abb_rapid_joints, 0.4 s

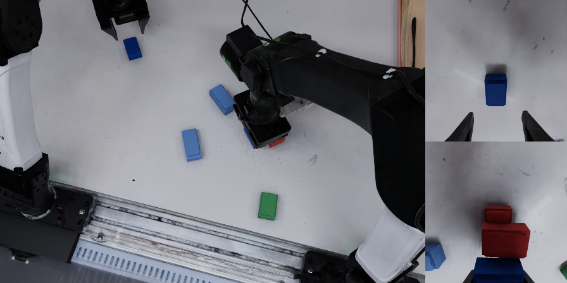R joints 46 105 70 -54 2 96, 231 -70 56, 2 2 -100, -78 -63 -3, 47. L joints -6 122 98 -66 0 -40, 403 257 69, -1 0 -100, 55 -84 -1, 52. Camera -97 -71 720, 40 11 -91, 25 -97 -1
T_ROB_R: MoveAbsJ [46.1,104.9,69.9,-53.6,1.9,95.9], vmax, fine, tool0;
T_ROB_R: g_MoveTo 46.9;
T_ROB_L: MoveAbsJ [-5.8,122.2,98.3,-66.3,0.1,-39.5], vmax, fine, tool0;
T_ROB_L: g_MoveTo 52.4;

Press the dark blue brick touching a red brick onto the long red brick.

T_ROB_R: MoveAbsJ [46.1,105.2,69.5,-53.5,2.1,96.4], vmax, fine, tool0;
T_ROB_R: g_MoveTo 32.6;
T_ROB_L: g_MoveTo 52.0;
